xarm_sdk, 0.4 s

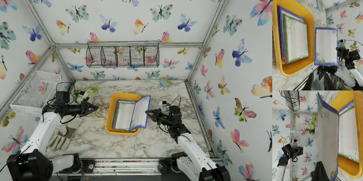R 263 -133 218, 54 80 -25, -5 -26 -96, 1. L 271 186 257, 33 -83 -45, -9 -50 86, 20. Camera -120 -65 901, 63 0 -77, -1 -100 -1
right.set_servo_cartesian([263.1, -132.9, 217.8, -104.4, -5.9, -32.3])
right.set_gripper_position(7)
left.set_servo_cartesian([270.7, 185.8, 257.1, 117.5, -14.0, 14.4])
left.set_gripper_position(182)

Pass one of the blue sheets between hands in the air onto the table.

right.set_servo_cartesian([238.9, -182.4, 210.4, -113.1, -8.0, -27.5])
right.set_gripper_position(0)
left.set_servo_cartesian([259.2, 197.5, 235.7, 128.5, -13.9, 12.6])
left.set_gripper_position(196)
